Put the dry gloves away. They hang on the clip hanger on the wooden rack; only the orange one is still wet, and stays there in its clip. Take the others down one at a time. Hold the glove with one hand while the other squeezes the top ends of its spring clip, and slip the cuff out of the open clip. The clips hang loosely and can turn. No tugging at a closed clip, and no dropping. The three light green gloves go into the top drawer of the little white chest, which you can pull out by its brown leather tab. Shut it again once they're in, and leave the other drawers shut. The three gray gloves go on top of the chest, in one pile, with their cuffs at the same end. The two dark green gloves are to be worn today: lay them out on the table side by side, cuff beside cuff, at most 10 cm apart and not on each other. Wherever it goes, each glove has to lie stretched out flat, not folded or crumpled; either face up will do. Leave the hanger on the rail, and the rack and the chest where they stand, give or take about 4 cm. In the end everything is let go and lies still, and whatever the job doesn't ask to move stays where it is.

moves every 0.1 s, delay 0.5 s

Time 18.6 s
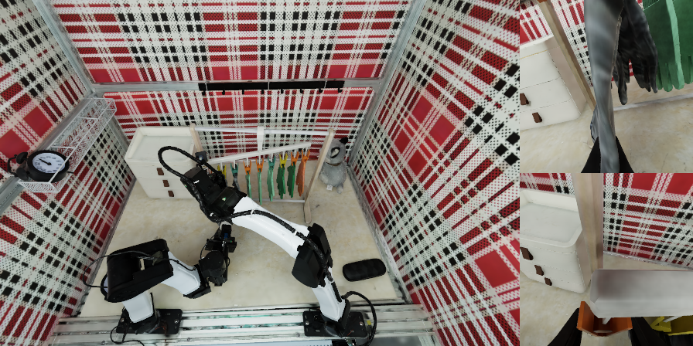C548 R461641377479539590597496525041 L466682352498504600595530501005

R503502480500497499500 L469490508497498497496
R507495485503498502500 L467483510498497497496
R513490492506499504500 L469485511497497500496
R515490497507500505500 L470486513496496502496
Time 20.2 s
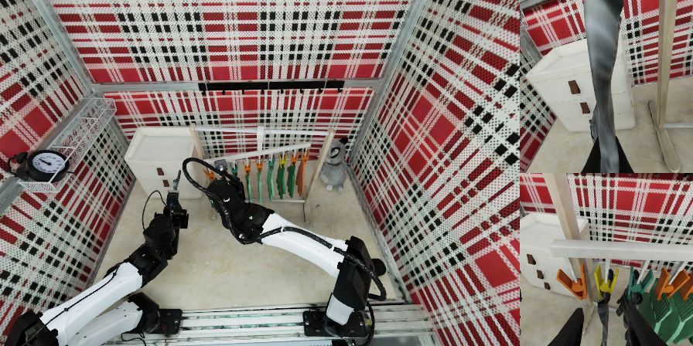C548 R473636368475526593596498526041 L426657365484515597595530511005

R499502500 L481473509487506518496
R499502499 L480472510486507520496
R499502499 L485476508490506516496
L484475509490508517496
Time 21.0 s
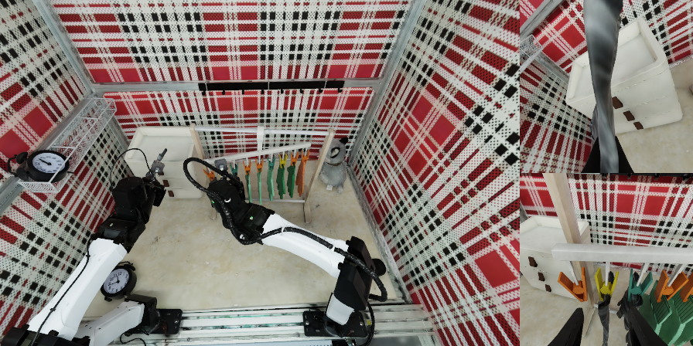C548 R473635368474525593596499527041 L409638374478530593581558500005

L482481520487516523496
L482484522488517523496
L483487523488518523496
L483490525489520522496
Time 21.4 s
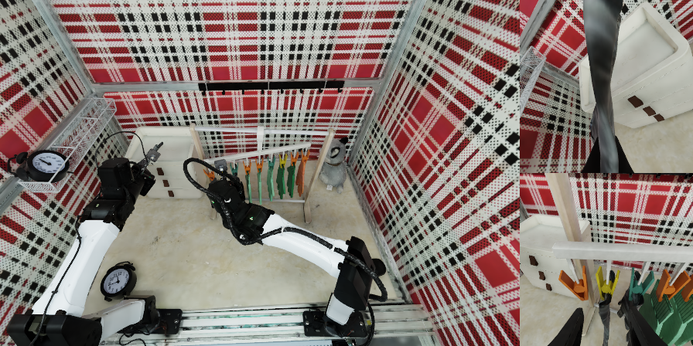C548 R473635368474525593596499527041 L401632381478539589570570486005

L483492526491521522496
L484496527492522521496
L486499527493523520496
L491502529495523517496
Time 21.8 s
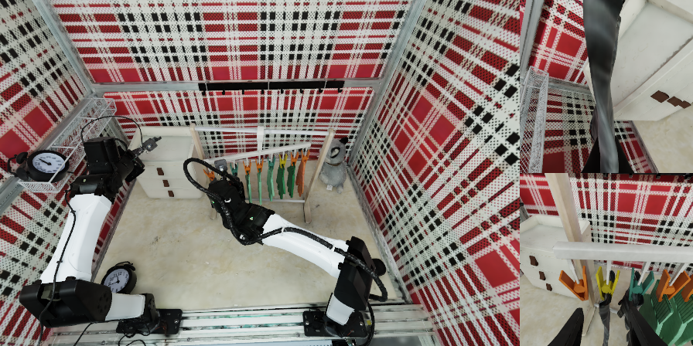C548 R473635368474525593596499527041 L393629390481548586551579467005

L494504530496522515496
L502505533498518510496
L508505536500514506496
L509500524501509503496
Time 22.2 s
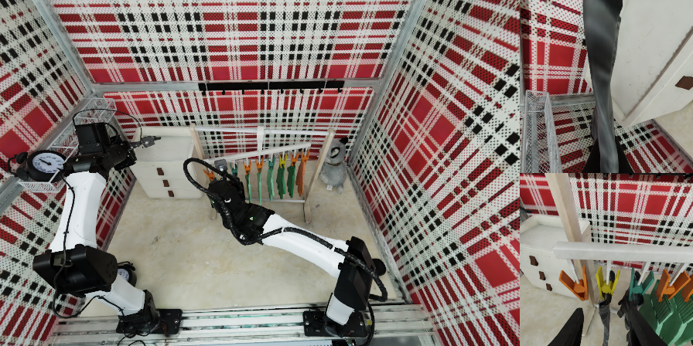C548 R473635368474525593596499527041 L386630400487554583529582451005

L509499524502507502496
L512497527503507502496
L513497533505506502496
L513503535504506501496
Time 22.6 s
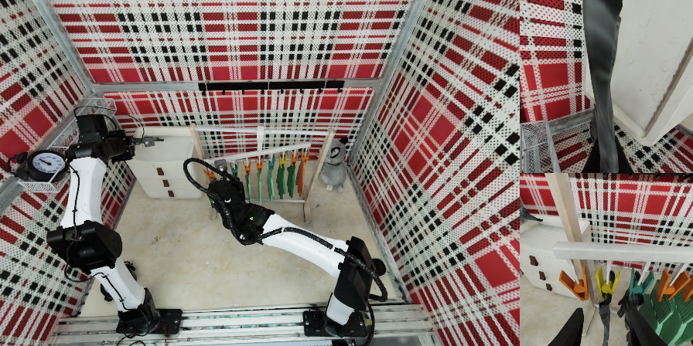C548 R473635368474525593596499527041 L384635412495557582511582443005

L514508529502506501496
L515506524502506501496
L519507513500506500496
L520505506500505500496
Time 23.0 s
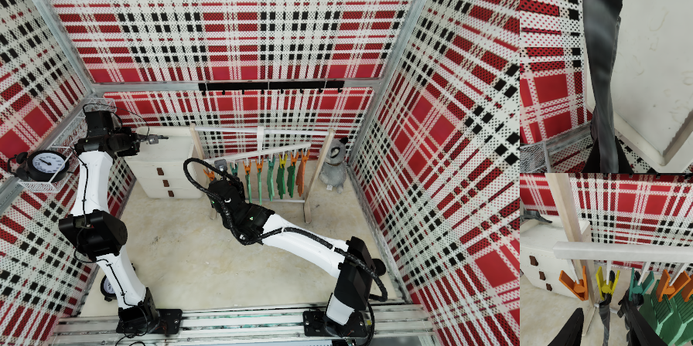C548 R473635368474525593596499527041 L385637421498557582507582444005

L517501502500504500496
L514502500500504500496
L511500500500503500496
L510500499500503500496
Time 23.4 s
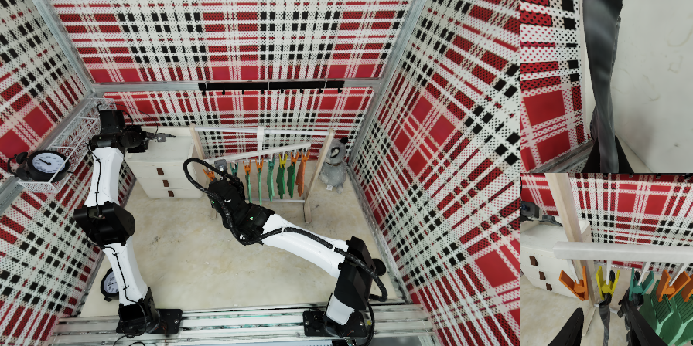C548 R473635368474525593596499527041 L389644430502558581505581442005

L510496499501503500496
L511498499501503500496
L511498499501503500496
L511496499501503500496
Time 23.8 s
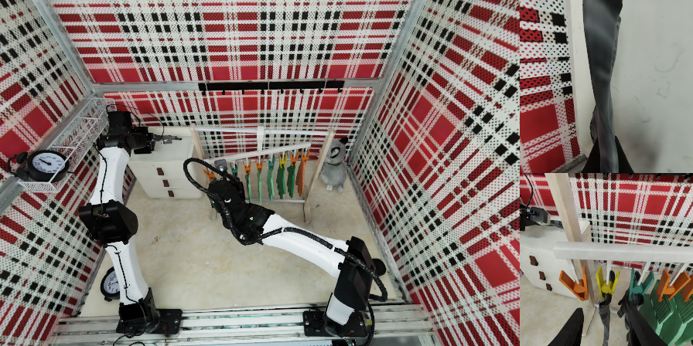C548 R473635368474525593596499527041 L393648430504561579504579439005

L510492499502503500496
L509492498501503500496
L507492497
L506492497
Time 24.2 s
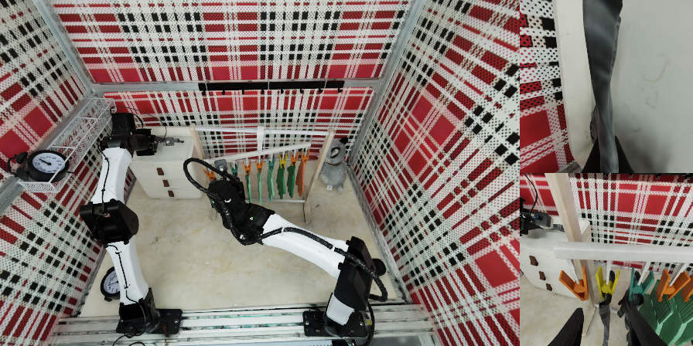C548 R473635368474525593596499527041 L395651430505562578504578437005

L506492497
L506492497
L506492497
L505492497
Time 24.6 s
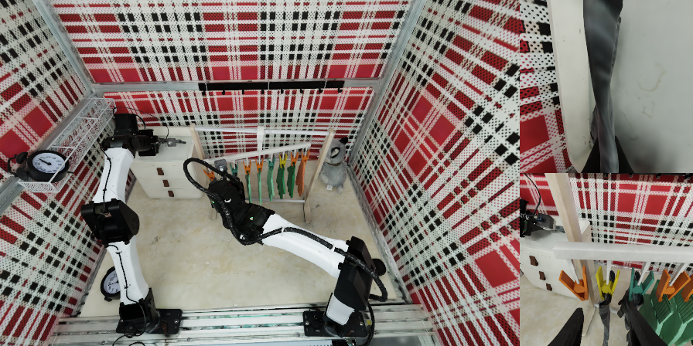C548 R473635368474525593596499527041 L396651430506562578503578437005

L505492497
L503493498
L501493499
L499493499
L499493500
L499493500
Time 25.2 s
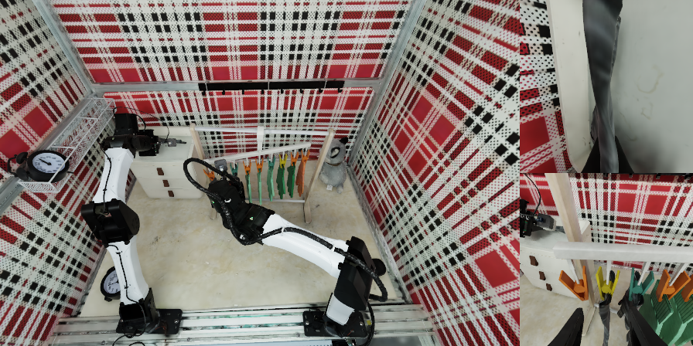C548 R473635368474525593596499527041 L397651430507563578502578437005

L498494500
L498495500
L498496500
L498496501
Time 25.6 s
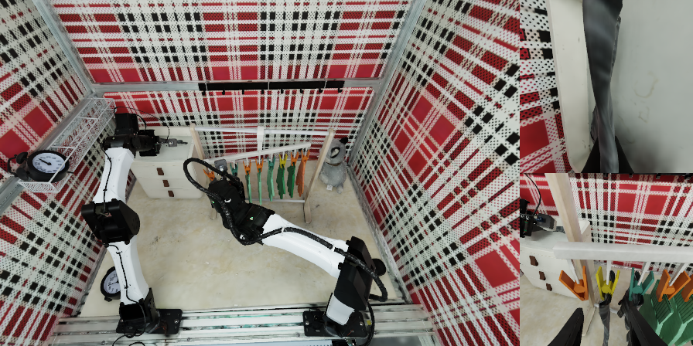C548 R473635368474525593596499527041 L398651430508563577502577437005

L498498501
L498500502
L498500502
L498500501
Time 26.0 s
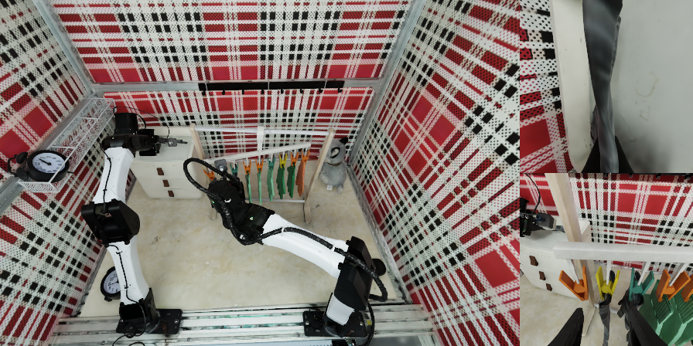C548 R473635368474525593596499527041 L398650429508563578502578437005

hold
hold
hold
hold
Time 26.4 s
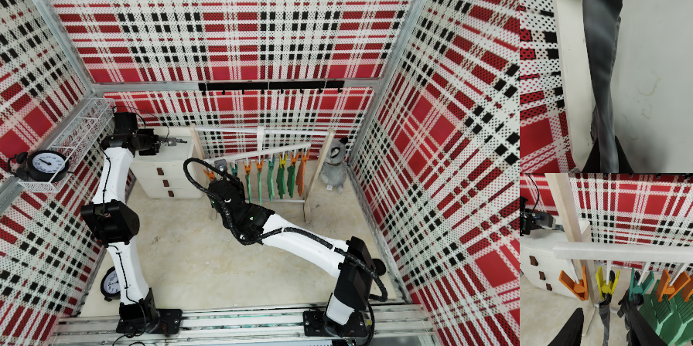C548 R473635368474525593596499527041 L398649429508562578502578438005

L500502500
L500502500500500500532
L500502500500500500532
L499502500500499500522
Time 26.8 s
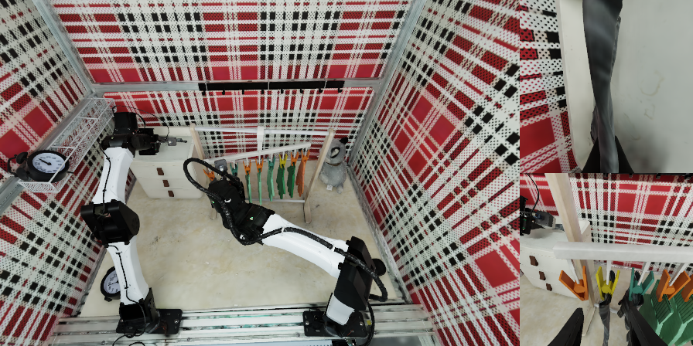C548 R473635368474525593596499527041 L398648430508561579502579438005

hold
hold
hold
hold
hold
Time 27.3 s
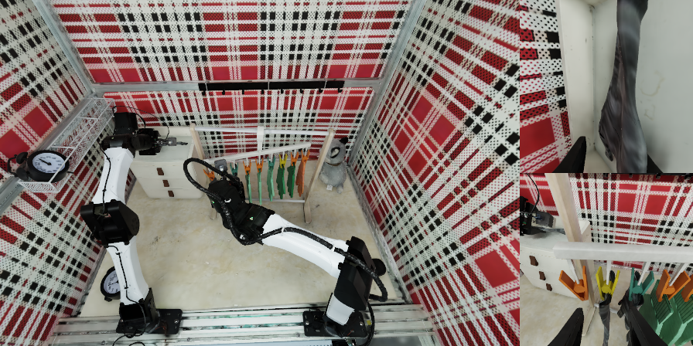C548 R473635368474525593596499527041 L398649430508561579502579439035

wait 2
L500493490
L500486481
L499477471501499500500
L500470467
L498469463503499500500
L495472461503498500500
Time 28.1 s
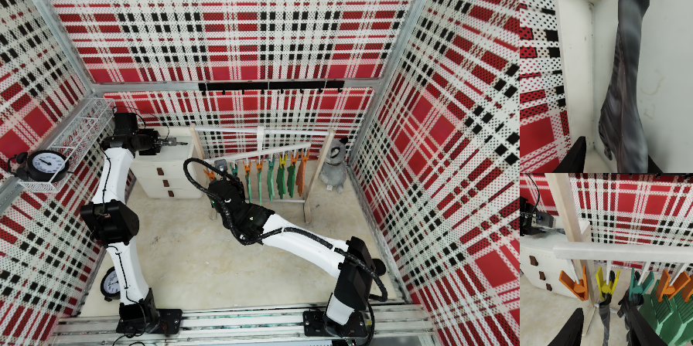C548 R473635368474525593596499527041 L397649429508561578502579438035

L495479460502496500500
L496478462503495500500
L500489468504490499500
L502499474505486498500
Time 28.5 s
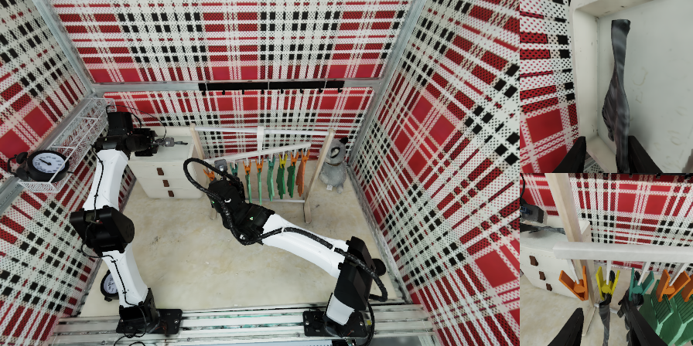C548 R473635368474525593596499527041 L399639420507558581502581441035

L505510478506482497500
L507512482508481496500
L508513483510481495500
L506510482513480494500
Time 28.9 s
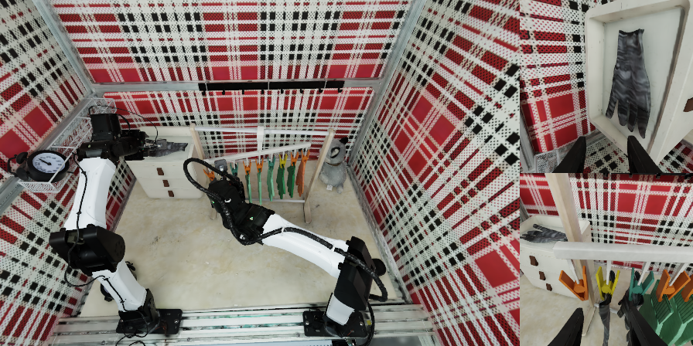C548 R473635368474525593596499527041 L398630405503555583504583445035

L508511482515481493500
L510512482517481493500
L512514484517483492500
L513515485518484491500
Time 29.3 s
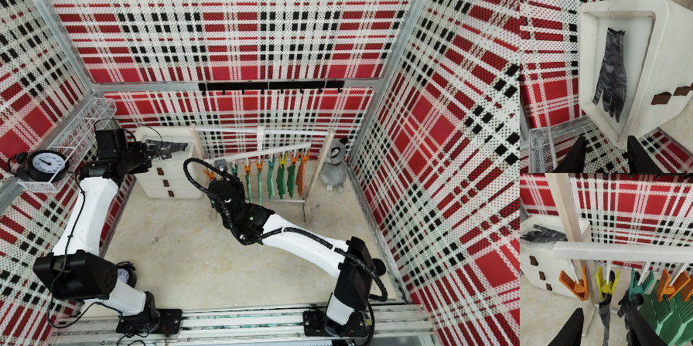C548 R473635368474525593596499527041 L403636394491553584515584449035

L507507492515487492500
L509507492515488491500
L512508491516490490500
L515514489515491491500
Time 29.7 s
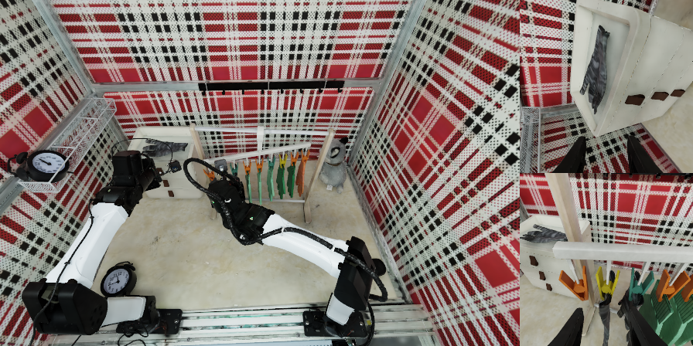C548 R473635368474525593596499527041 L409644385482544588527588461035

L519516488514493490500
L520514489515493489500
L521515487515494488500
L523514486515495487500
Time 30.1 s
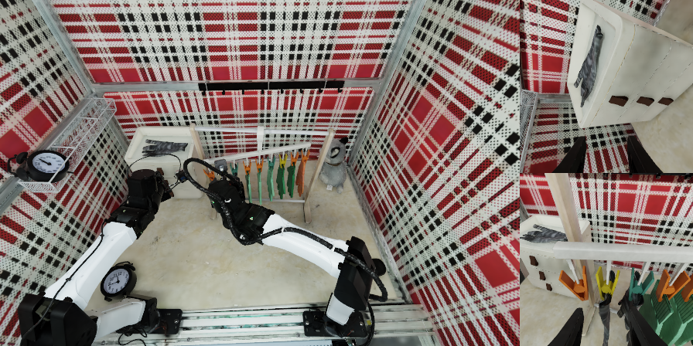C548 R473635368474525593596499527041 L414650380477535591536590475035

L524513486515496485500
L524511487515497485500
L526510487514498484500
L528509487513498483500
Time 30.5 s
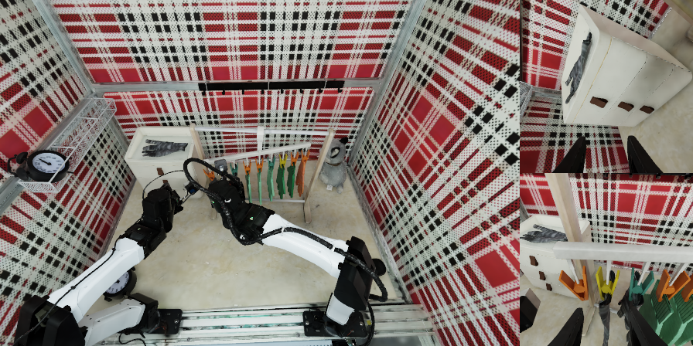C548 R473635368474525593596499527041 L423660373478528593544588484035

L528510489511499483500
L529510489510499482500
L531509488510500481500
L527506490509500483500
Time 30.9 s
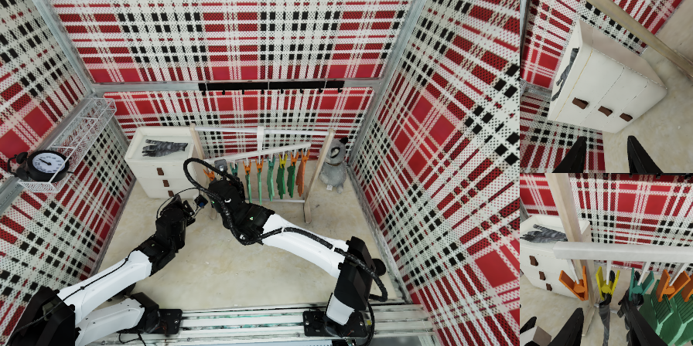C548 R473635368474525593596499527041 L432666367482520596555583493035

L528504491508500481500
L531502491508501478500
L524501494506500483500
L527500495506500481500
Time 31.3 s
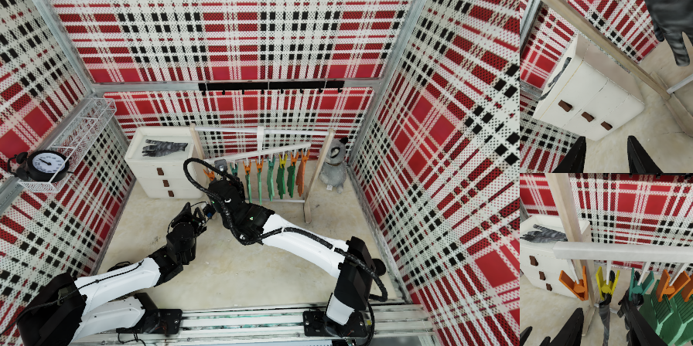C548 R473635368474525593596499527041 L444670362489513599567574498035

L529498496507500479500
L535497498507501476500
L537493499507501475500
L524489502506499479500
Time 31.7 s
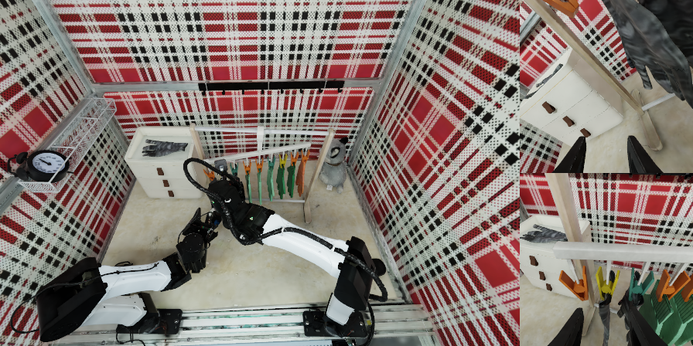C548 R473635368474525593596499527041 L455672358496508600579561499035

L521490502505499480500
L518494503504498483500
L520498503503499485500
L517500503502499489500
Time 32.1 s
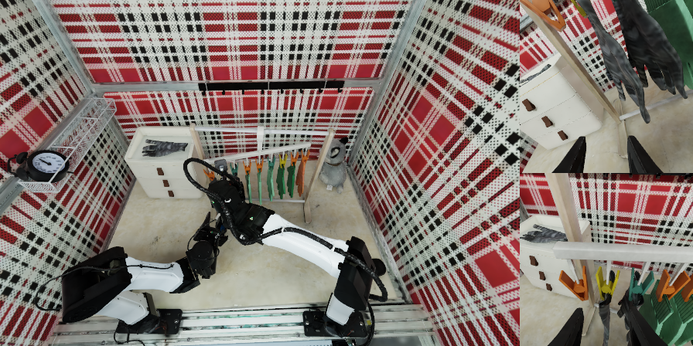C548 R473635368474525593596499527041 L464672356499503600589545499035

L514501503502499490500
L513501503502499492500
L514502503502500493500
L514502503501500493500
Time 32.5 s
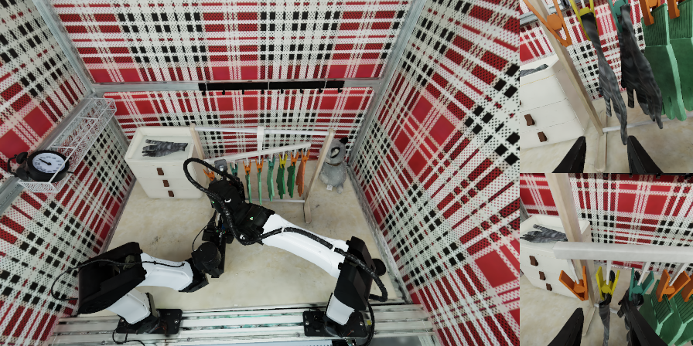C548 R473635368474525593596499527041 L470669356499498600597526502035

L515502503501500493500
L514503504501500494500
L512506503
L509508503
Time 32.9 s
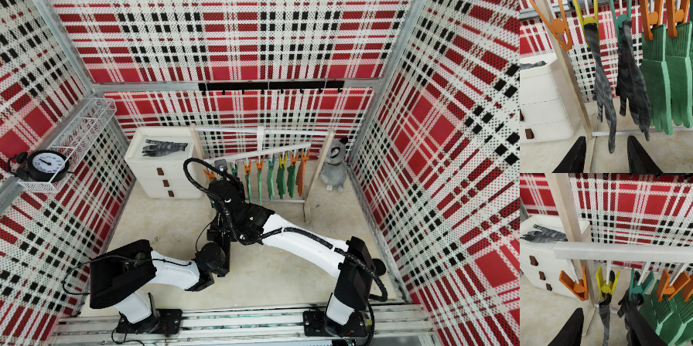C548 R473635368474525593596499527041 L472667357498495600599515503035

L508508502
L508508502
L508509502498500503500
L508509502498500504500
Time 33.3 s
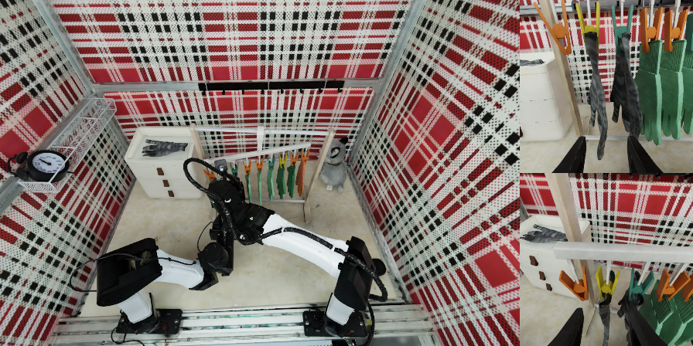C548 R473635368474525593596499527041 L474665357497493600600505503035

L507509502498500504500
L504507502498500504500
L502505501499500503500
L500502500
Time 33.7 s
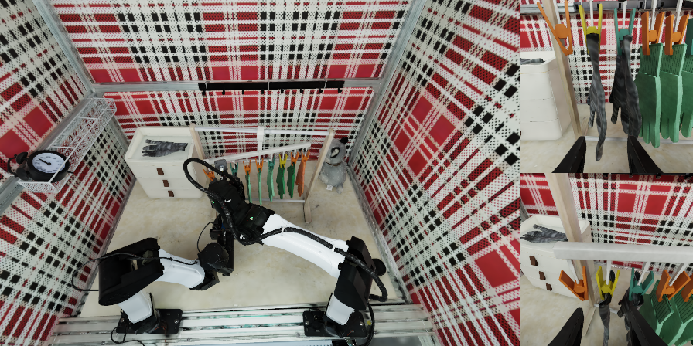C548 R473635368474525593596499527041 L475665357497492600600504503035

hold
hold
hold
L494500509500496500500
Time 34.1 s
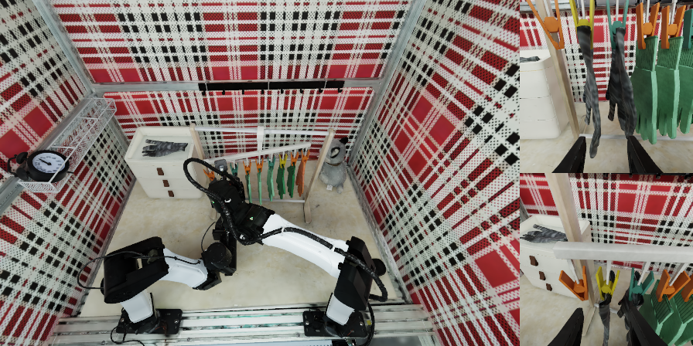C548 R473635368474525593596499527041 L476667358497494600600506503035

L487500518500493500500
L485500524501491499500
L482500528501490499500
L487500527501491499500
L490498526501492498500
L492497525502493498500
L493498523501493498500
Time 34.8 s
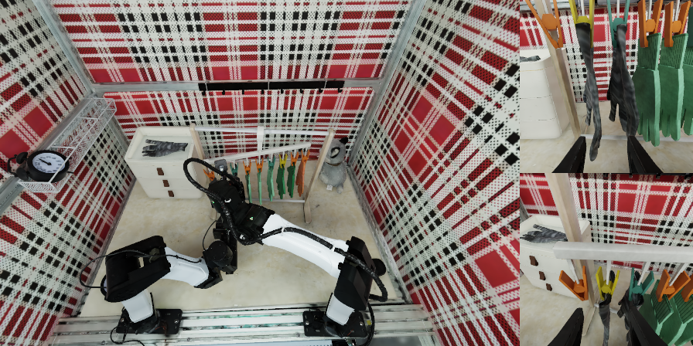C548 R473635368474525593596499527041 L474667361493494600600506508035

L495500516501495499500
L496500514501496499500
L496500513501497499500
L496500514501496499500
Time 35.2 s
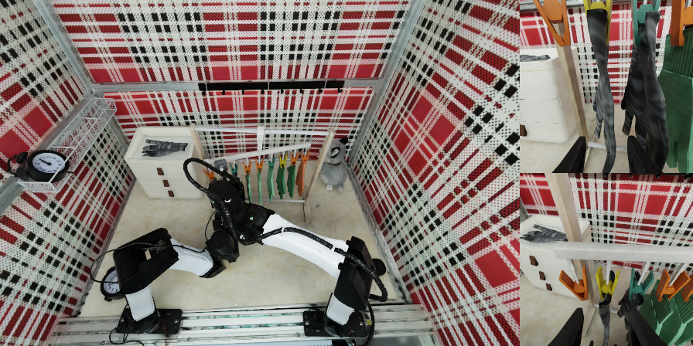C548 R473635368474525593596499527041 L471667370484493598599505517035

L496499510501497499500
L497499509
L496499509501497499500
L495499512501497499500
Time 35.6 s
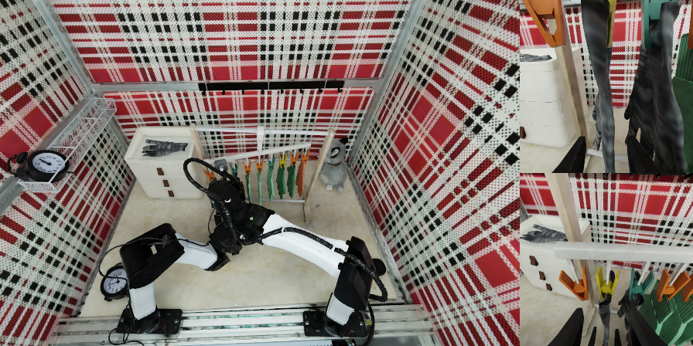C548 R473635368474525593596499527041 L471668374480492598598504521035

L496500511501497499500
L495501507
L496500505
L496500503
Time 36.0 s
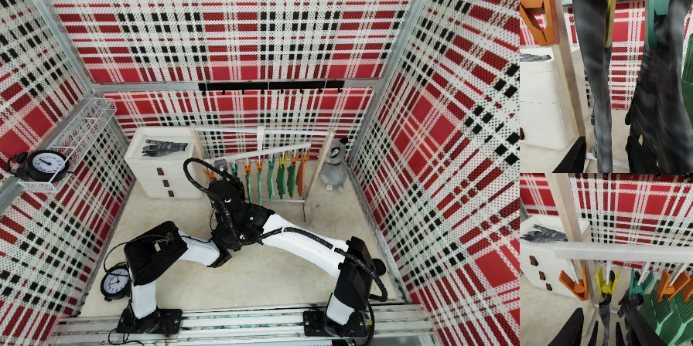C548 R473635368474525593596499527041 L471667377478492597597503523035

L496499503
L496499503
L496499503
L497499503
